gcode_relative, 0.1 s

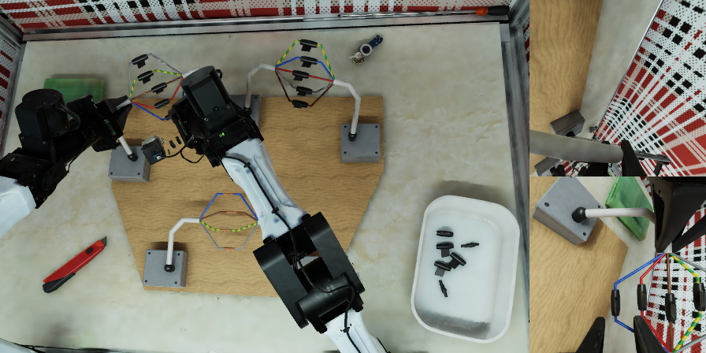R 470 44 135, 37 70 -60, 65 26 71, 25. L 499 149 152, 72 -37 -59, 69 29 66, 10. Camera 123 -238 942, 26 14 -95, 0 -99 -14

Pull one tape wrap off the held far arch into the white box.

T1 G91 G1 X3.2 Y3.5 Z-5.5 A0.0 B0.3 C0.1 S25.3
T2 G91 G1 X0.0 Y0.0 Z0.0 A0.0 B0.0 C0.0 S0.0
